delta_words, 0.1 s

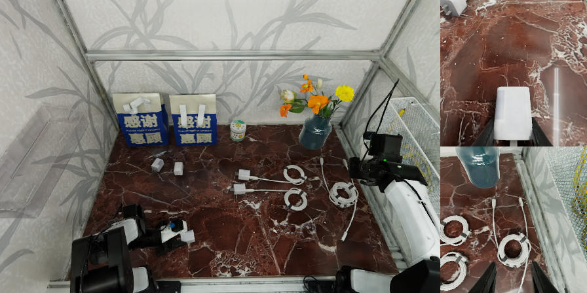R 473 656 450, 26 75 60, 96 -16 -22, 38. L -130 854 279, 78 60 19, 25 -1 -97, 35. Camera 875, 0 77 63, 100 -1 0

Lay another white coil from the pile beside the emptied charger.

R left 13 down 96 near 1 tipnear 17 ccw 18 tipleft 7 L right 0 close 35
